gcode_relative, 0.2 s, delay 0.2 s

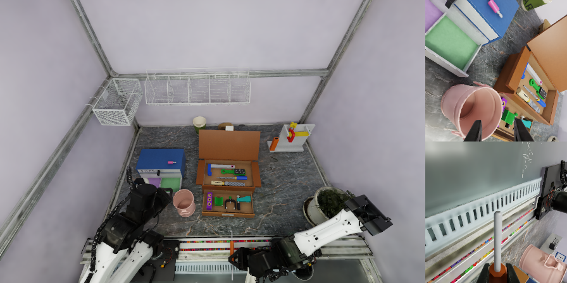R -48 -20 74, 5 71 -70, 5 70 71, 14. L 169 238 209, 70 -25 -67, 39 -65 65, 30. Camera -115 52 888, 63 0 -77, -1 -100 -1

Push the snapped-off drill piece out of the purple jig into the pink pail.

T1 G91 G1 X0.3 Y-0.6 Z-0.3 A0.0 B0.0 C0.0 S0.0
T2 G91 G1 X-0.4 Y-5.1 Z-0.4 A5.6 B-0.4 C-6.3 S29.2
